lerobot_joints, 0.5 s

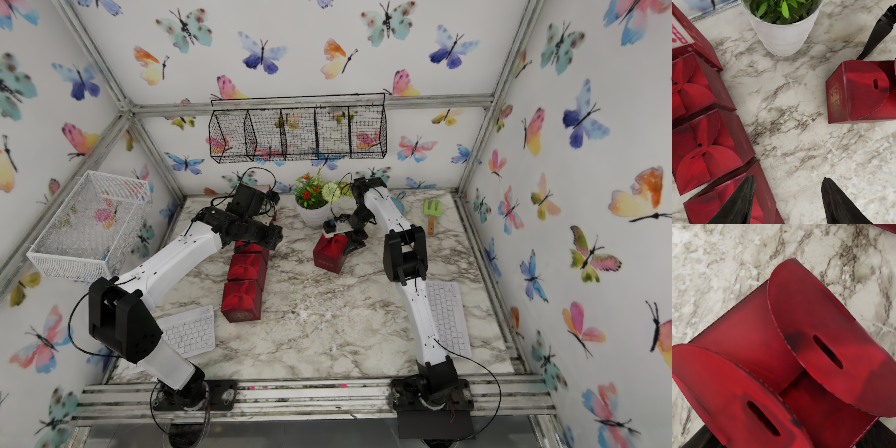R joints 17 150 142 -87 -34 -102, 434 -77 74, -22 52 -82, 90 44 4, 81. L joints -27 94 84 -47 -1 -2, 374 120 204, 50 -23 -84, -42 -91 0, 50. Camera -147 -82 893, 63 2 -78, 0 -100 -3
{"right_j1.pos": 17.3, "right_j2.pos": 149.9, "right_j3.pos": 142.1, "right_j4.pos": -86.9, "right_j5.pos": -33.6, "right_j6.pos": -101.6, "right_grip.pos": 88, "left_j1.pos": -26.6, "left_j2.pos": 94.2, "left_j3.pos": 84.0, "left_j4.pos": -46.6, "left_j5.pos": -0.8, "left_j6.pos": -2.2, "left_grip.pos": 54}

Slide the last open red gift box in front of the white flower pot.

{"right_j1.pos": 25.4, "right_j2.pos": 147.3, "right_j3.pos": 136.3, "right_j4.pos": -88.9, "right_j5.pos": -30.6, "right_j6.pos": -109.0, "right_grip.pos": 89, "left_j1.pos": -26.6, "left_j2.pos": 94.2, "left_j3.pos": 84.0, "left_j4.pos": -46.6, "left_j5.pos": -0.8, "left_j6.pos": -2.2, "left_grip.pos": 55}
